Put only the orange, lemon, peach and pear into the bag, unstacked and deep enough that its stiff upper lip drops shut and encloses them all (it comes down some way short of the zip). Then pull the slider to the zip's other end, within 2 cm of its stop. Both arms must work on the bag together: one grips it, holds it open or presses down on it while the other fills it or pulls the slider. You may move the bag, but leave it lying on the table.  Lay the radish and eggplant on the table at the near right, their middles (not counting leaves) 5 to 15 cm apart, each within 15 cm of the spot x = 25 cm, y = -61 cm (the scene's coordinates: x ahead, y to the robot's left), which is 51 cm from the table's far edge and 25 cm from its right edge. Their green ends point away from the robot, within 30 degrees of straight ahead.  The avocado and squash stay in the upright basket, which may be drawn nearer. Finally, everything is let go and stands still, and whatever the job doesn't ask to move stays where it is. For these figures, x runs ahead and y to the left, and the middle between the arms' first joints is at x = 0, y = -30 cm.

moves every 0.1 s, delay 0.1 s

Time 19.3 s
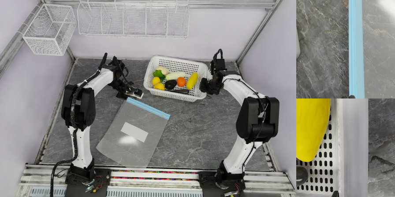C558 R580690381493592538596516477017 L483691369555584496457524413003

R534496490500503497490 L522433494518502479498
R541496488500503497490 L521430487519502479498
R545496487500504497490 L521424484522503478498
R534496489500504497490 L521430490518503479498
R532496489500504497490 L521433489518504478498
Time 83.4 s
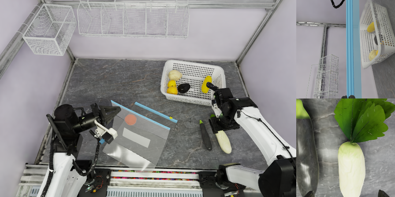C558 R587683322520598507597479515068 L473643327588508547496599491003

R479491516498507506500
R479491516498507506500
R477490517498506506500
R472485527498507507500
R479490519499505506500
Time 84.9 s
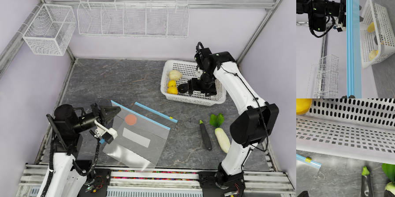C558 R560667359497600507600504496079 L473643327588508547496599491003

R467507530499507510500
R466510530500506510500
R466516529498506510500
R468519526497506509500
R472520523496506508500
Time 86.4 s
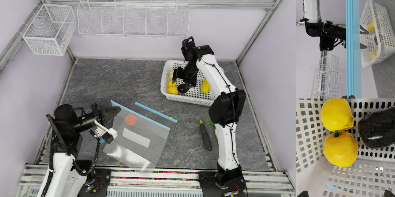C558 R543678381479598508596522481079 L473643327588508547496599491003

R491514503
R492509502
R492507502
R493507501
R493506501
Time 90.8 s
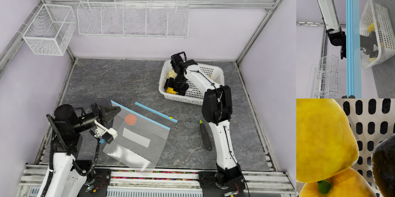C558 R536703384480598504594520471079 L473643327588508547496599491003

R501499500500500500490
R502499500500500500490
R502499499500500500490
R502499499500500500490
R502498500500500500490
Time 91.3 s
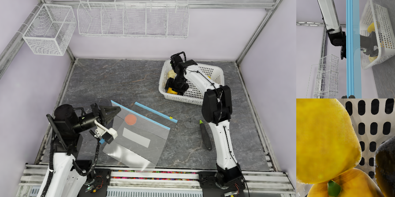C558 R535703384480598505594520471065 L473643327588508547496599491003

R502497500500500500490
R502497499500500500490
R502497499500500500495
R501498499500500500495
R504484498500500500495
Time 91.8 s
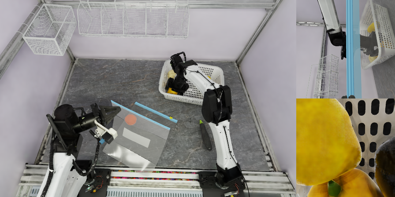C558 R535703384480598505594520471061 L473643327588508547496599491003

R506470497500500500505
R506448498501498501500
R506428500504495502500
R503415503511493505500
R503415498513491506500
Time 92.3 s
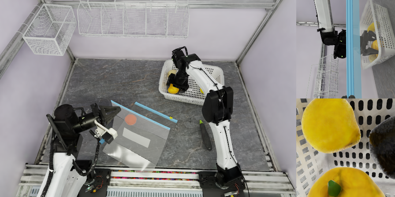C558 R536691384479598506594521473061 L473643327588508547496599491003

R497419487514489506500
R489415485517487508500
R480430477514488507500
R471447471510489506500
R464464465506489505500
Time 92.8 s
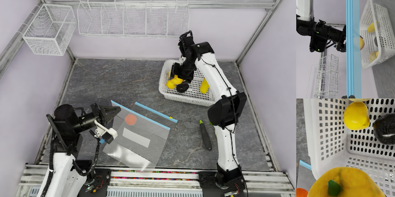C558 R535666380474595517595529486061 L473643327588508547496599491003

R472480473503492503500
R475485475501494503500
R475485476501495503500
R471483469501495503500
R475481474502496503500
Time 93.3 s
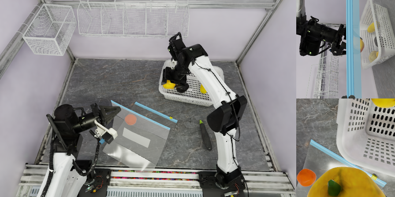C558 R524663369472595513596528497061 L473643327588508547496599491003

R474483472501496503500
R475487473500497502500
R473492468498497500500
R478492474
R479500475498497499500
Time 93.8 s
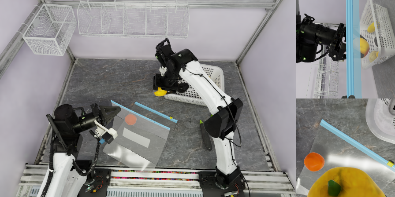C558 R514663359472596508596528502061 L473643327588508547496599491003

R481508477497497498500
R480515475496496496500
R483513481497497497500
R482519482498496497500
R483529484497497496500
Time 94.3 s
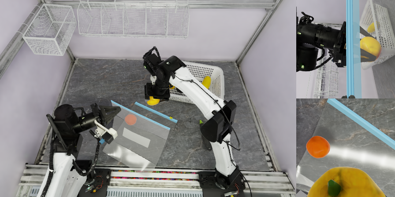C558 R505666347475597500597525508061 L473643327588508547496599491003

R480536483497496496500
R481525490500497498500
R479525490
R478527490503499502500
R480525491503499502500
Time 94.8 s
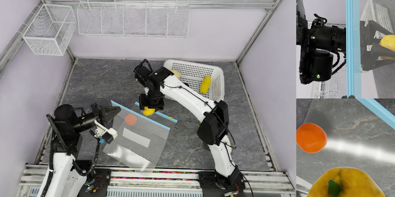C558 R501678339482598492598519511061 L473643327588508547496599491003

R476522490504499504500
R473519491505499506500
R477517492505500505500
R479516493505500505500
R481514497505501506500
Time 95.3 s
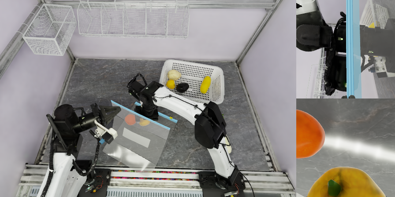C558 R495691332484598490597517514061 L473643327588508547496599491003

R485513499505501505500
R487510501505501505500
R487507503505501505500
R488505504505501505500
R489501504504501505500
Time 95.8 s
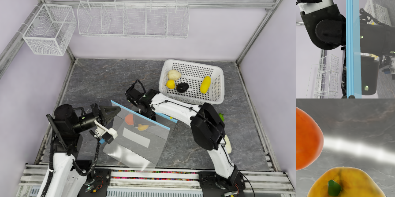C558 R493699330483598491597518514061 L473643327588508547496599491003

R490501505504501504500
R490501504504500504500
R491503504503500503500
R492504503503500503500
R492504503503500503500
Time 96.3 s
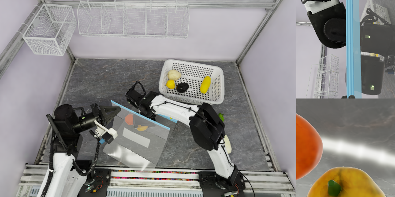C558 R493702330482598493597519514061 L473643327588508547496599491003

R493504502502500502500
R493501503502500502500
R493499503502500502500
R493499503502500502500
R493499503502500502500
R493499503502500502500
R493499502
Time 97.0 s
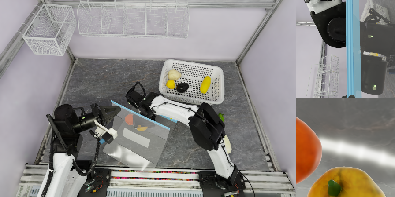C558 R492703330481598493597520514061 L473643327588508547496599491003

R495500502
R496500502
R498500502
R499500502
hold
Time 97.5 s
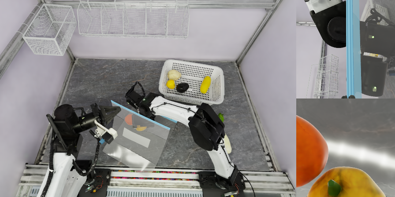C558 R491703330480598495597521514061 L473643327588508547496599491003

hold
hold
hold
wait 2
R500500500500500500516
R500500500500500500516
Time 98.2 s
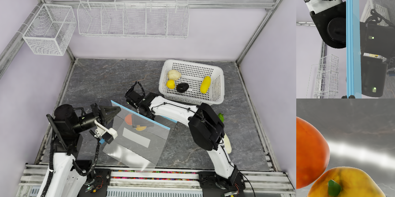C558 R491703331479598495597521514063 L473643327588508547496599491003

R500500500500500500511
hold
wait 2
R503487501
R506475502
R511462505500505500500
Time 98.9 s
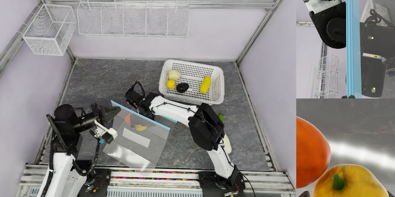C558 R490703331479598495597521514076 L473643327588508547496599491003

R516454507501510501500
R524450515502517502500
R527447523503522503500
R530448532503525504500
R533453537503526504500
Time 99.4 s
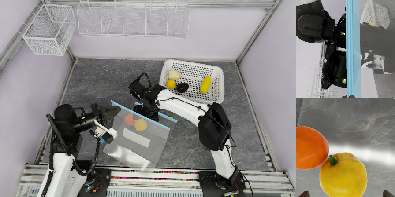C558 R495689336477597500597523500076 L473643327588508547496599491003

R534460535502525503500
R532463532502524503500
R524468523502518503500
R523468522503518503500
R525467524503518503500
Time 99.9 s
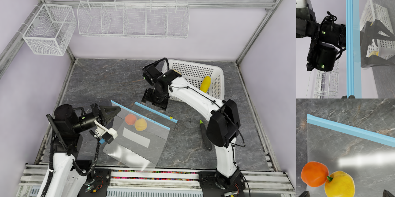C558 R506680350476597509592526472076 L473643327588508547496599491003

R523468522503517503500
R527469526503518503500
R528473527503520503500
R524478522502517502500
R526483525502518502500
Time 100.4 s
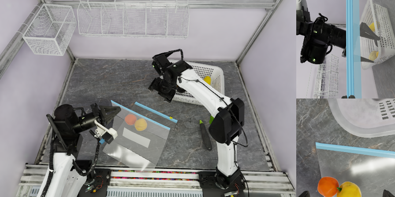C558 R514672361476595517583530453076 L473643327588508547496599491003

R527487528502519502500
R523493523501516502500
R525499528501518501500
R526504530501519501500
R521504528502517501500
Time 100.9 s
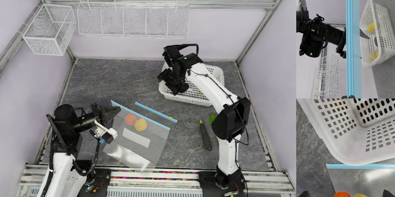C558 R523668371477594525570533437076 L473643327588508547496599491003

R523506531503518502496
R523507535504519503500
R519507531504517503500
R518513530504518502500
R515515526504517502500
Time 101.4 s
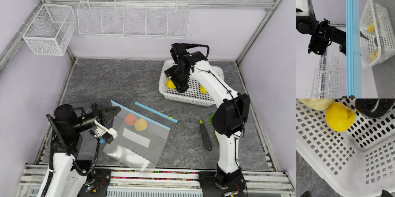C558 R532672381482594529553535423073 L473643327588508547496599491003

R513516523504516502500
R510516516502512501500
R510517513502511501500
R509516511502510501500
R509516509502509500500
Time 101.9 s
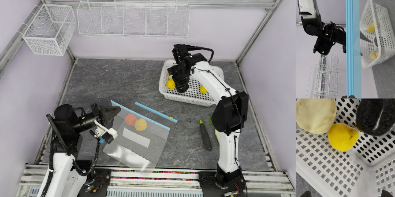C558 R535677387485593534540538416073 L473643327588508547496599491003

R508512509502508500500
R508511509503507500500
R508512508502507500500
R508513507501507500500
R508511507502507500500
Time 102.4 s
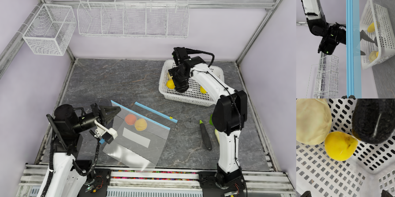C558 R536680388486592536534539414073 L473643327588508547496599491003

R507509506502505499500
R507509504501503499500
R506505504
R506505503
R506505502
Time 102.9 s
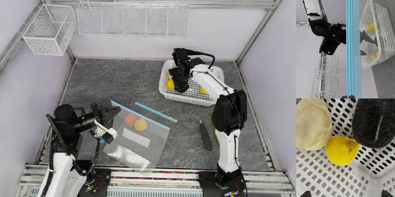C558 R537682390487592538530540413073 L473643327588508547496599491003

R506505501
R505504501
R504502501
hold
hold
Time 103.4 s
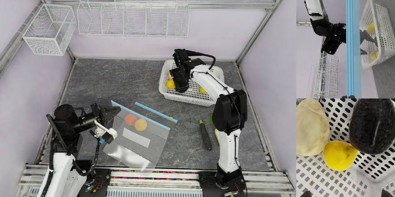C558 R539684390488592538529540413073 L473643327588508547496599491003

hold
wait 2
R496511507501502499500
R493523515501503499500
R492524515501503499500
R491528517501503499500
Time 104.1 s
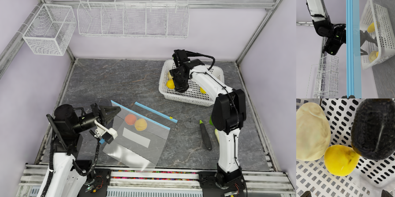C558 R539687392490592538528540412073 L473643327588508547496599491003

R490520519503503500500
R490510519505503501500
R489509517505502501500
R490509514504501501500
R490509513503500501500
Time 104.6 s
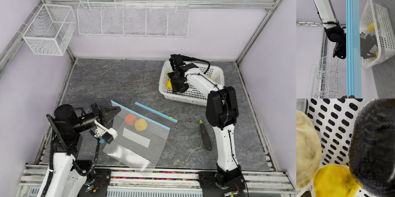C558 R538698396493592539525539411073 L473643327588508547496599491003

R490506511
R491504510
R491503509
R492506509
R492508508
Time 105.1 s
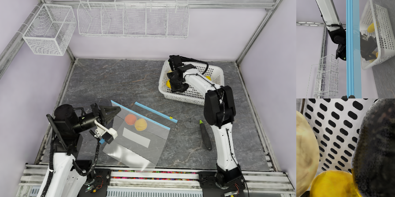C558 R537700399493592540524540412073 L473643327588508547496599491003

R492510508
R493511507
R494510505
R495509502
R495508501
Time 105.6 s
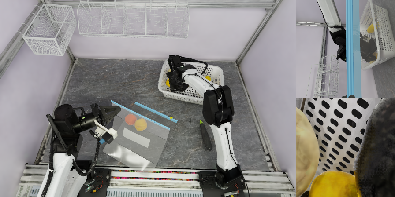C558 R537701401493591542524542412073 L473643327588508547496599491003

R495508501
R495508501
R495508500
R496508499
R498507497
R499506497
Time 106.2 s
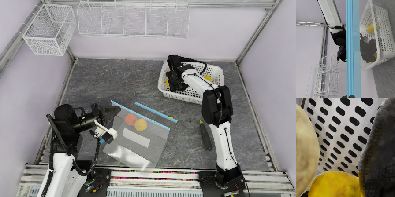C558 R536702402492590542524543413073 L473643327588508547496599491003

R500504497
R500502497
R501503497
R500502497
R500502497
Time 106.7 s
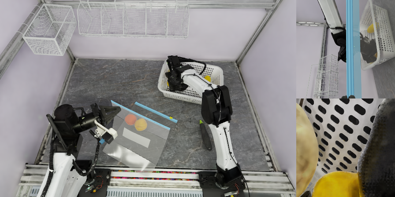C558 R535703402492590542524543413073 L473643327588508547496599491003

R500502497
R501502497
R500502497
R500502497
R500502497
R501502497
R501502497499500500495
R500502497499499500495
R500502498499500500490
R500501499500500500490
R500500500500500500490
R499499502501500500490
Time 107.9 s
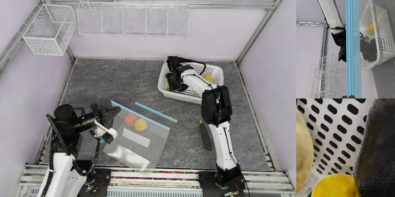C558 R536704401493591540525541412061 L473643327588508547496599491003

R499499502501500501490
R499498502501500501490
R499498503501500501490
R499498503501500501495
R499498503501500501495
